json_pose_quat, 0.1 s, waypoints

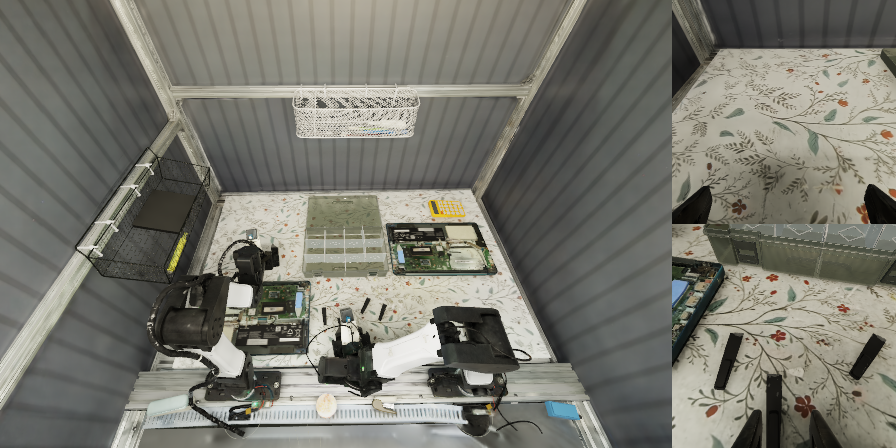R 143 21 46, 83 17 -54, 21 -98 2, 29. L 404 315 87, 91 15 -39, 13 -99 -7, 94. Camera -133 43 876, 63 0 -78, -1 -100 -1
{"right": {"position": [0.143, 0.021, 0.046], "rotation": [0.043, -0.872, -0.095, -0.479], "gripper": 0.029}, "left": {"position": [0.404, 0.315, 0.087], "rotation": [0.065, -0.834, -0.038, -0.547], "gripper": 0.094}}

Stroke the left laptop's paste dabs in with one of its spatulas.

{"right": {"position": [0.139, 0.026, 0.037], "rotation": [0.045, -0.871, -0.098, -0.479], "gripper": 0.028}}
